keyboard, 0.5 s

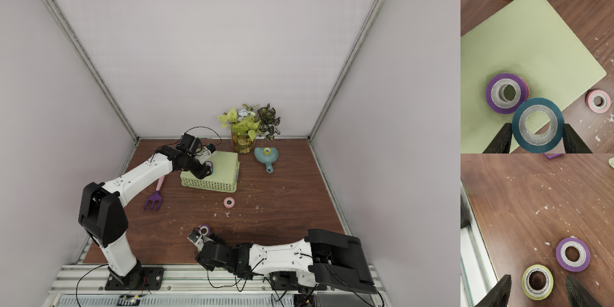R -121 735 153, -64 67 38, 51 0 86, 57. L -125 652 456, 37 86 35, 69 -1 -72, 53. Camera 796, -1 76 65, 100 1 0

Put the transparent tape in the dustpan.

R> d1 f27 x1 L> x41
